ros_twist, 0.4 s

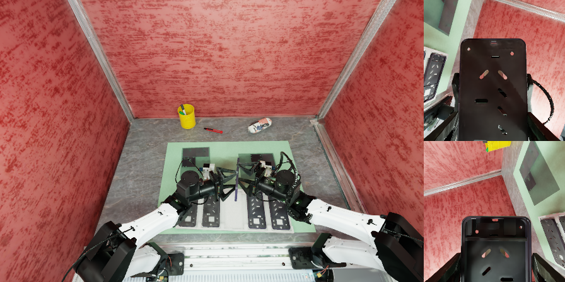R 273 -25 204, 59 79 -18, -29 1 -96, 74. L 238 2 216, 31 -94 -12, 30 -2 95, 74. Camera -86 87 883, 61 -1 -79, -4 -100 -2

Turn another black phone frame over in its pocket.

right_twist: {linear: {x: 0.000, y: 0.001, z: -0.001}, angular: {x: -0.02, y: 0.00, z: 0.00}}
right_gripper: {position: 0.094}
left_twist: {linear: {x: -0.004, y: 0.000, z: 0.000}, angular: {x: 0.00, y: 0.00, z: -0.03}}
left_gripper: {position: 0.067}
